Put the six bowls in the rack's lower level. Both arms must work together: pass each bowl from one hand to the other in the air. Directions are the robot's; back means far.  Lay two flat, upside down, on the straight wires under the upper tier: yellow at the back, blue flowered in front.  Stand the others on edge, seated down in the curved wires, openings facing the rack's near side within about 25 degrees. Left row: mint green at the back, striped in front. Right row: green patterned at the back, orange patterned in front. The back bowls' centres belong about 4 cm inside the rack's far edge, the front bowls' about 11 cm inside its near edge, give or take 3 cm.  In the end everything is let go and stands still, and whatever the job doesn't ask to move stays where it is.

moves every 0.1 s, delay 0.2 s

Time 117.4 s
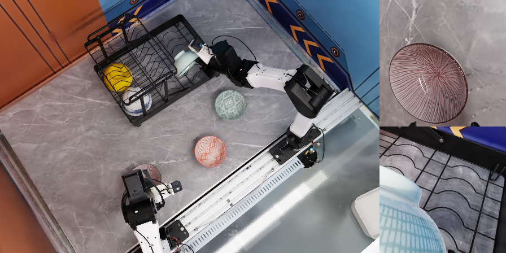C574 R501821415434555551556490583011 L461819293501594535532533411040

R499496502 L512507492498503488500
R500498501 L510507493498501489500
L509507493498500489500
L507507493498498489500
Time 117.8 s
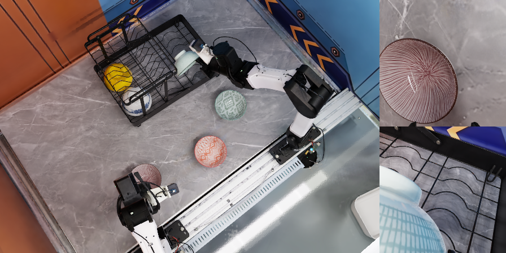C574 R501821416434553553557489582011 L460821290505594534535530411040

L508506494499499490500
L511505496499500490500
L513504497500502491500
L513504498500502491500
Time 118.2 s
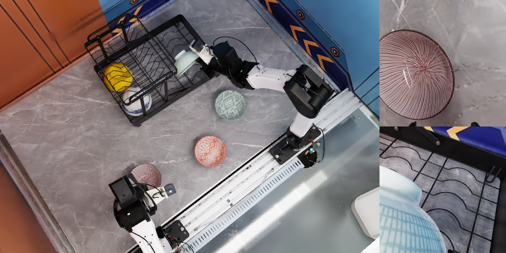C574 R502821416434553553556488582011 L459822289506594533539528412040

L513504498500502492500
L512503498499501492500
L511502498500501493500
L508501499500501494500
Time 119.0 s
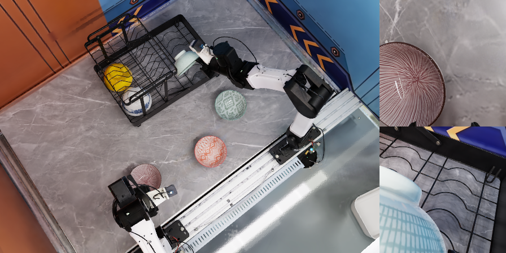C574 R502821416434553553556488582011 L462823288514594533540525412040

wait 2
R499497507503502502491 L498504504501499502500
R498493515507504504491 L497508507503498502500
R493490525512508504491 L497518509503498503500
R487489533517511504491 L498524512504498503500
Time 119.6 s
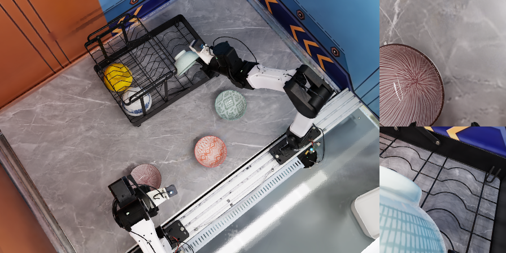C574 R502821416434552554557488582011 L462824288515594532540524412040

R476482534520511506491 L499526514504499503500
R465468534523509509491 L497525516505498504500
R466459526521506512491 L494515516505498504500
R477460530522505514491 L493514516504498504500
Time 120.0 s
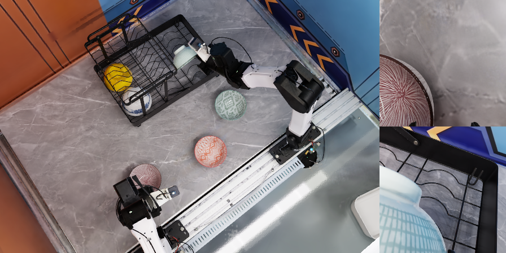C574 R499825425441547565564477574011 L464834289516593532540523411040

R491469536522506515491 L493514516502498504500
R494489541520509510491 L495515512501499503500
R496502544517512505491 L496512509500499503500
R494495533514510505491 L494505508501498503500
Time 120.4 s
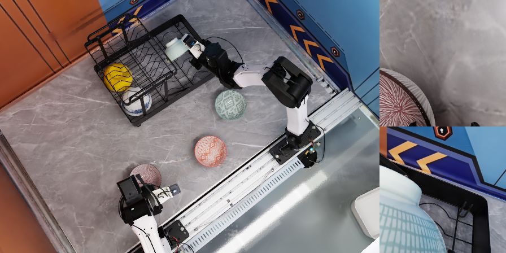C574 R494821431439532572567472569011 L465838291517593532540523411040

R480488522513509504491 L494501507502498503474
R467484515512509503491 L494500506502498503474
R467483513511508503491 L494499505502499503485
R461489501509506502491 L495500503501499503500
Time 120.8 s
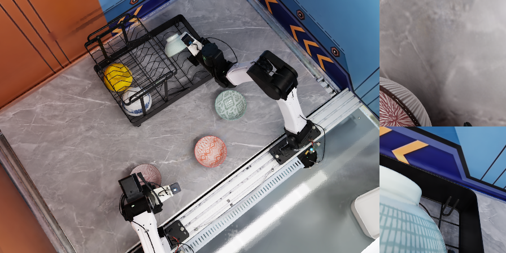C574 R493829440447528580572465560011 L465841292517593531540523411022

R462494495507506500491 L495500503501499503500
R467494498506507500491 L496500502501499503500
R469494495505506500491 L497500502
R475495495503505500491 L498500501
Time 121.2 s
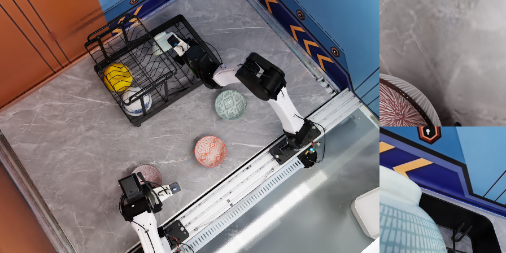C574 R481828439450522584573460555011 L464841293516593532540524412015

R478496495503505500491
R482498496502505500491
R484499497502504500491
R485500498502503501491
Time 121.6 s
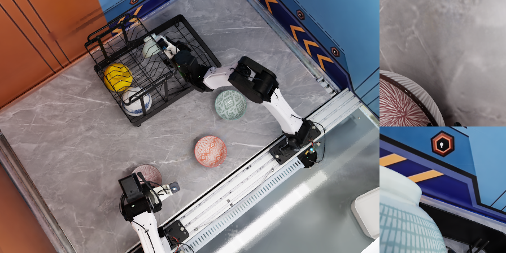C574 R473827437452520585574457552011 L463841293514594532540525412015

R487499499502502501491
R487499499
R487498498
R488496498
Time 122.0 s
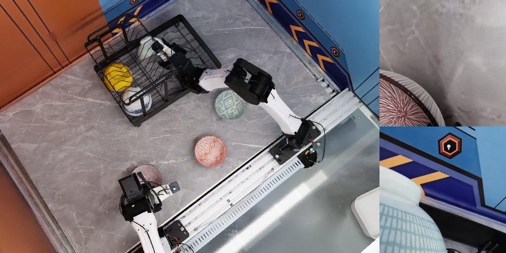C574 R470828436453520586574456551011 L463841293514594532540525412015

R489498499 L501500500499500500486
R490499500 L501500500500500500486
R492499501 L500500499499500499494
R493499500 L500500498499500499495
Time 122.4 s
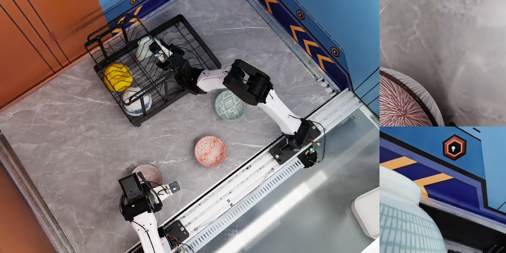C574 R467829436453520586574456551010 L463840294513593533540526412007

R494497499 L500500499499500499495
R494495499
R494495499501501502491
R494495500
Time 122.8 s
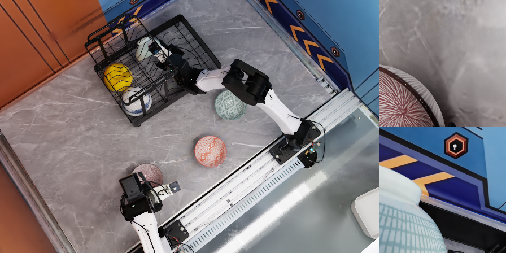C574 R467830436453520586574456551010 L463841293513593533540526412006

R494496500
R497498500
hold
L501500498
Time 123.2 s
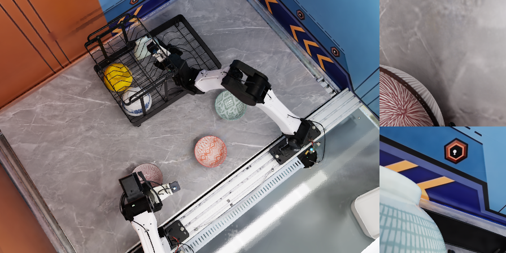C574 R466828436453518586575456550010 L463840294514593533540525412006

L501500498
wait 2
R500502500
R499503500499499501491
R498506499498499502491
R497507499497498502491
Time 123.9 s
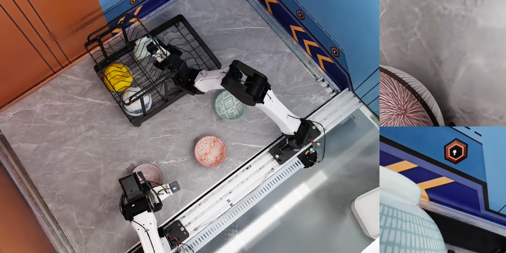C574 R466828436454519587575456549010 L463841294514593533540525412006

R497508499497497502491
R496509499497497502491
R495510498496496502491
R495512497495496502491
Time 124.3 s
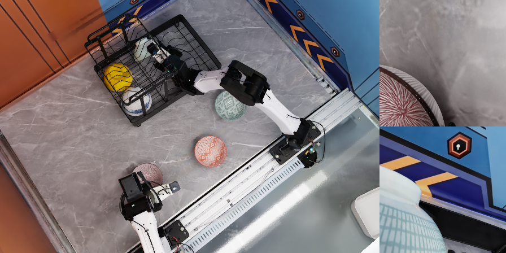C574 R465831435453520586575458551010 L463840294514593533540525412006

R495512498494495501491
R495512499493495501491
R496511500492495501491
R497511501490495500491
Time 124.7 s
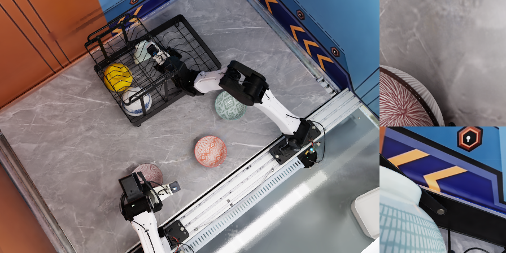C574 R465835434451523584574460554010 L464840293514593533540525412006

R498511500488495500491
R499512497487494499491
R500511494485494498491
R502512492484493496491
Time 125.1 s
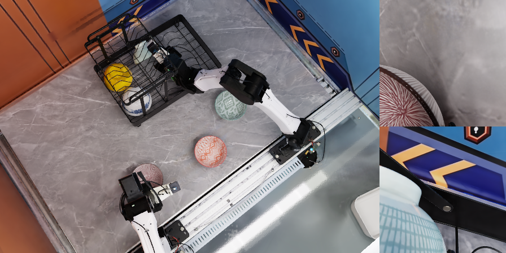C574 R464836435448528581574467559010 L464840293514593533540525412006

R502512492482492495491
R502512492482492494491
R502511491482492494491
R502511491482493494491
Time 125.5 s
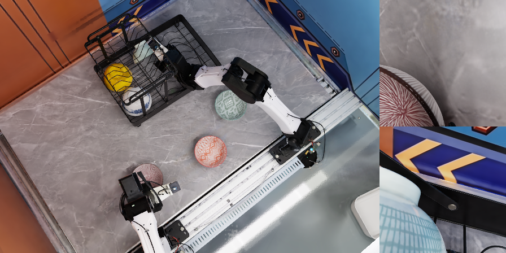C574 R463838436445535576573476564010 L464840293514593533540525412006

R502509491483493494491
R502507492483493495491
R503504492486494495491
R503502493489495496491
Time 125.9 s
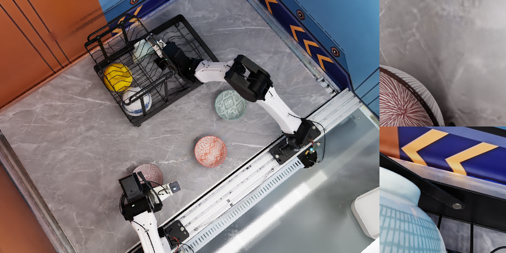C574 R462839436442544569570484569010 L464840293514593533540525412006

R504501492493496496491
R504501492494496497491
R504500492496497497491
R504500492496497496491
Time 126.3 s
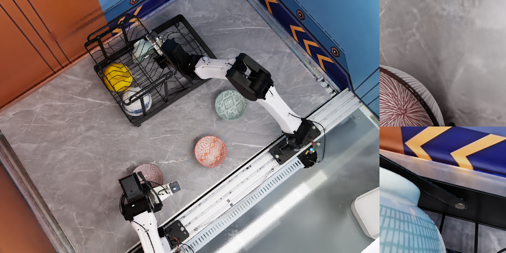C574 R462839436441549565569488572010 L464840293514593533540525412006

R504500493496497496491
R504500493496497496491
R504500493497497496491
R503500494498497497491
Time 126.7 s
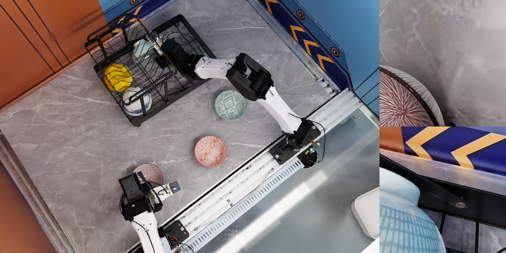C574 R462840436441550564569489572010 L464840293514593533540525412006

R502500496499498498491
R501500497
R501500498
hold
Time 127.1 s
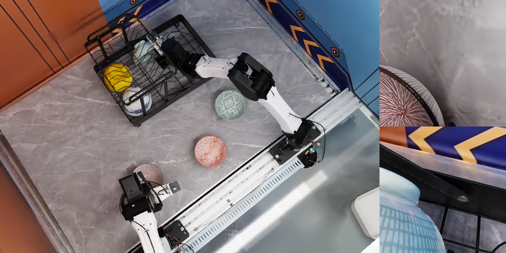C574 R463840435442553561567490573010 L464840293514593533540525412006

hold
hold
hold
hold
hold
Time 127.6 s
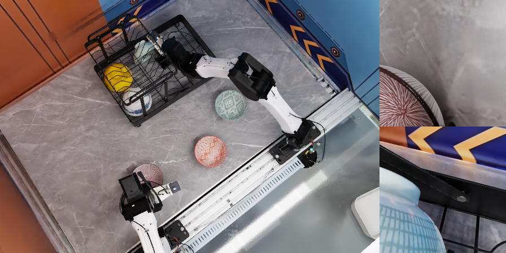C574 R463839435441553561567490573010 L464840293514593533540525412006

hold
R500501500500500500514 L501496496498500500495
R500501500500500500509 L503492493496500499495
R500500501500500500507 L500480497498499501495
R501498503 L496471504500497504495
R503496501501502501500 L493466519506498510495
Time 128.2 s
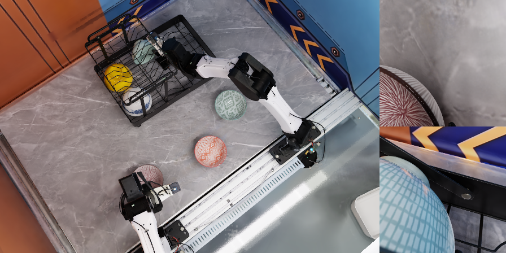C574 R463840434440554560565489575020 L464840292515594529540521411006

R505494499502502502500 L493463534512499516495
R513494490500501501500 L499467542515501519495
R519493485499500500500 L502469546517501521495
R526488481497499499500 L503469549520500521495
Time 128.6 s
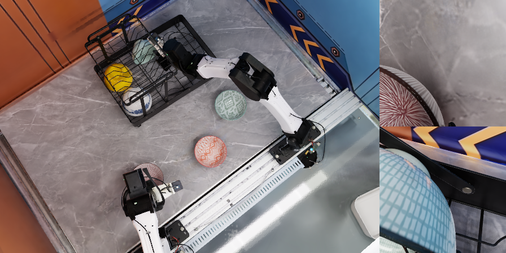C574 R465840433441555559565489575019 L465833293508596528536523410006

R528484480495497498500 L503467552522499521495
R522486485495497498500 L500469547521497516495
R523487484494497497507 L502469546521497514495
R529491484492497495507 L503468545521497513495
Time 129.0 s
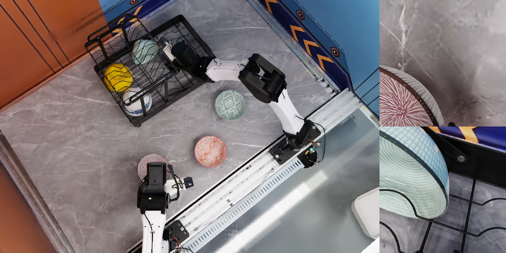C574 R473836426441559556563490577019 L469829300492594534520535408006

R535495483491497493505 L506467545522498513495
R535491480491498493506 L510466546522500513495
R533489477491498493505 L511466546523499513495
R532491474490498493500 L512465545523499512495
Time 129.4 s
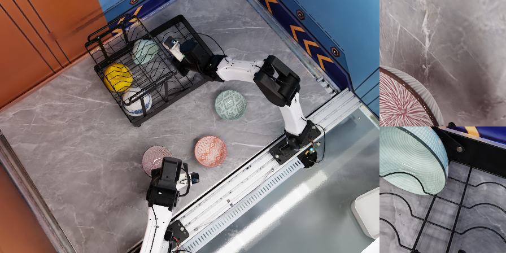C574 R481829420440563550560493580027 L471826306481590540511543410006

R531492471490498492505 L513464545523499512495
R531493470490498491505 L514463545524499512495
R529495470490499491500 L514463544524499511495
R526494468491499491505 L516462544524499511495
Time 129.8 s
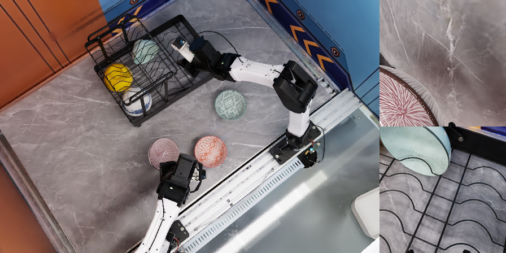C574 R490820413441568544557496582034 L475823312471583548498549413006

R525494467491499491505 L517460544524499512495
R521497468491499491500 L517461542524499511495
R521495468491499491500 L519460541524500511495
R521493468490500491500 L519459540524500513495
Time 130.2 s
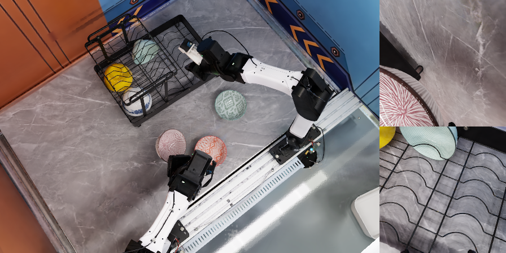C574 R497812404443572540554497584039 L480820319463574556486555418006

R517494474491500492500 L518461536523500511495
R517488473492500493500 L519462535522500510495
R517484472493500493500 L519463532522500509495
R516485474493500493500 L518465530520499508495
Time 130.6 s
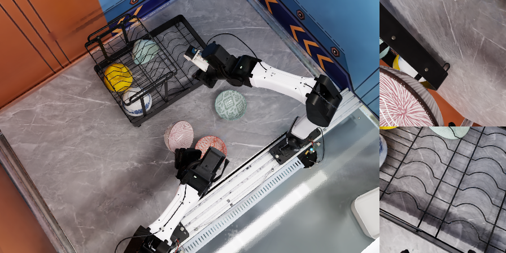C574 R503808395447578533552499586039 L485817326457564564473559424006

R516482472493500493500 L517468526519499505495
R518483471492501492500 L514470522517498503495
R518485469492501491500 L512472519516498501495
R518484466491500491500 L510473517515498500495
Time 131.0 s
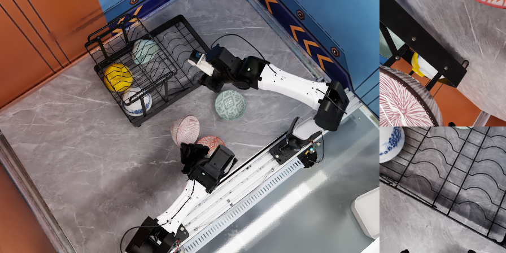C574 R508801386449581529549500587039 L490815331454556569464559428006

R518485465491500491500 L507474515515497498495
R518486466491501491500 L506475514515497498495
R514489462491501490500 L506475514515497497495
R510490460491500490500 L506476514514497497495
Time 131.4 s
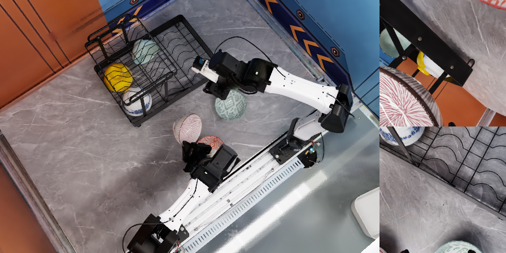C574 R512794375452585522545503589039 L491814332453554570461559429006

R507493463492501490500 L505478512513497497495
R503498468493501490500 L504483509510497497495
R499503474494502490500 L502490506507498498495
R495507478495501490500 L501496503504499498495
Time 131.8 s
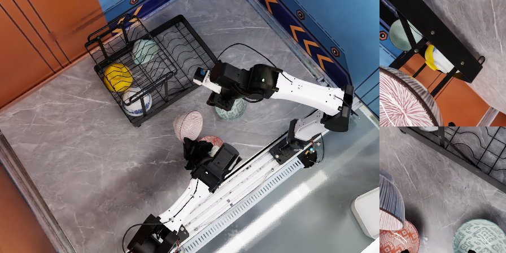C574 R514787361454588514541507591039 L492810334453548574463565434006

R494510483496502491500
R494509487497502492500
R495508492498503493500 L499502499
R494507494499503494500 L499503498
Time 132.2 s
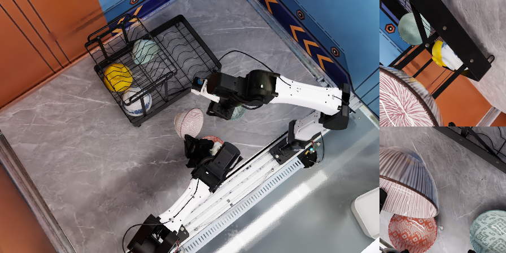C574 R513786353457590509538509592039 L493807336452545576465569437006

R494508496499502494500 L499503498
R493509495499502494500 L499503498
R492508495500501494500 L499503498
R492508494500501494500 L499503498
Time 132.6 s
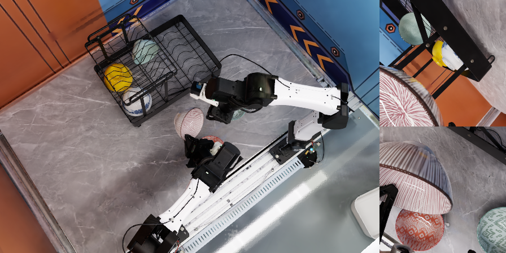C574 R513786350458590507537510592039 L493807336452544576465570437006

R492508496500501494500 L499503498
R494509500500502494500 L499503498
R495509502500503495500 L499503498
R496509503500503495500 L499502499
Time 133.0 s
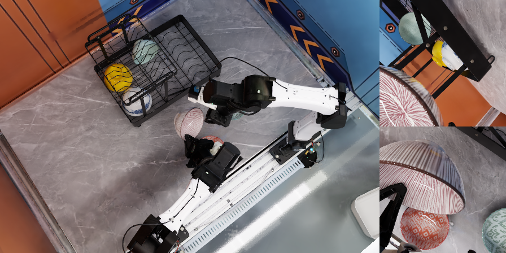C574 R511785347458591505535511593039 L493807336452544576465570437006

R496509503500503495500
R496509503500503495500
R496508503501503495500
R498505502501502497500
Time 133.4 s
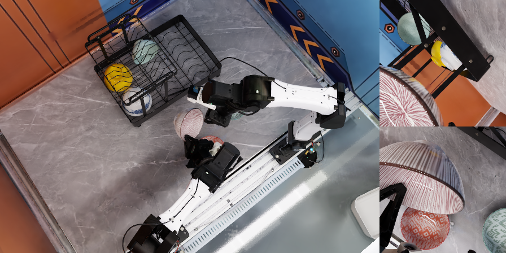C574 R511786347460592505536510593039 L493808335452545576465569437006

hold
hold
hold
hold
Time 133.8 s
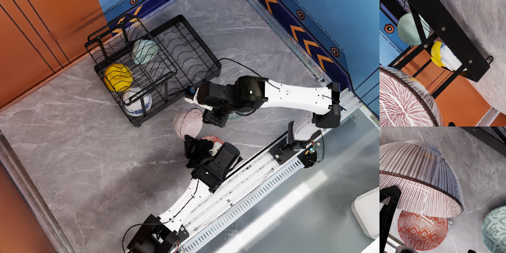C574 R510788348463593507538509592039 L493808335453545576465569437006

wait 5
R497502501499497501500
R494505503499495502500
R492516508498494502500
R491525513497494501500
R494525511498495500500
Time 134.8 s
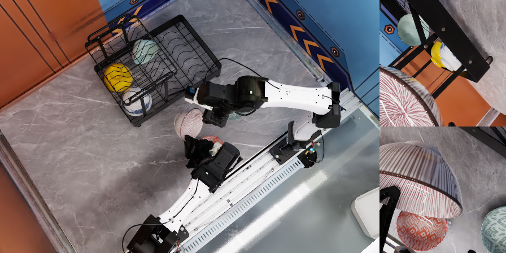C574 R510788348462592506537509593039 L493808335453545576465569437006

R491521508498496501500
R488519506498496501500
R488522506498497500500
R488523505
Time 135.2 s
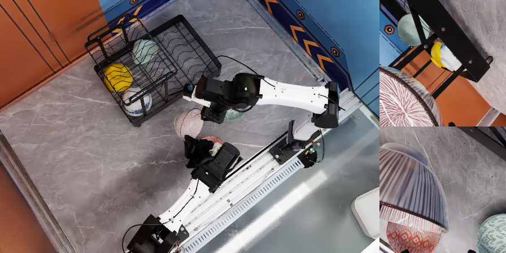C574 R509794352463593505535509593039 L493808335453545576465569437006

R489523502498498499500
R490521501
R491519501
R492518501
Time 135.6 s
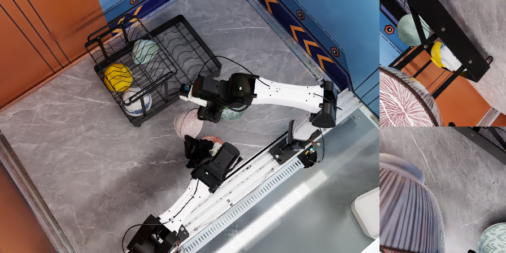C574 R506797354462593504535510593039 L493808335453545576465569437006

R493519501498498498500
R495520500498498497500
R496518500498498497500
R498516500498498497475
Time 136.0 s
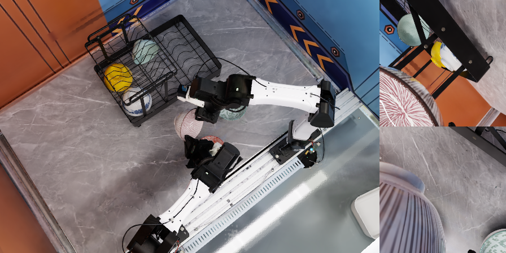C574 R504800354462593504534510593039 L493808335453545576465569437006

R499513500498499498475
R499512500498499498486
R499512500
R499512500
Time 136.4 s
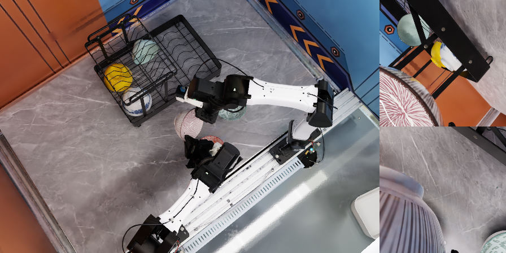C574 R503801354463593504534510593015 L493808335453545576465569437006

R500511500
R500507500499499499486
R500502500500499500486
R500500501501499500491
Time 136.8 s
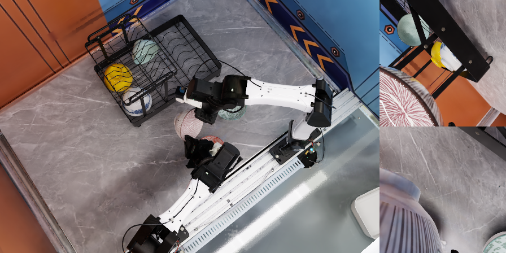C574 R503804354465593502534511593013 L493808335453545576465569437006

R500500502501500500491
R500500501501500500491
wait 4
L500500500500500500521
L500500500500500500521
L501500500500500500516
R498497500
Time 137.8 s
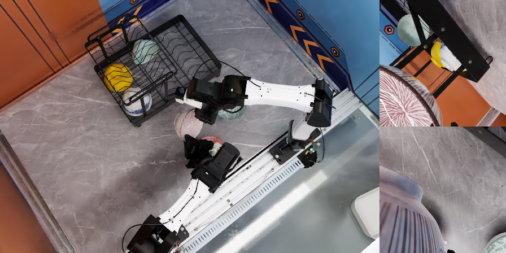C574 R504804354465594502533511594010 L493808335453545576465569437017

R498495499 L501502500
R498495499 L500502500
R498496499 L500502500
R498496499 L500502500
R498496499 L500502492498498501500
R498496499 L500501484497497502500
R495495509503501505491 L507495479498498499505
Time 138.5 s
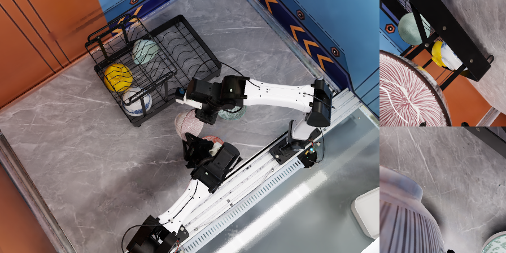C574 R504805354466594502533510594010 L493807335453545576465569437026

R492494519507502508491 L514488478500499496505
R495497533511504510491 L509485484502498491505
R502500543514505510491 L501485490503497487500
R506500542514505509491 L494488494503497487500
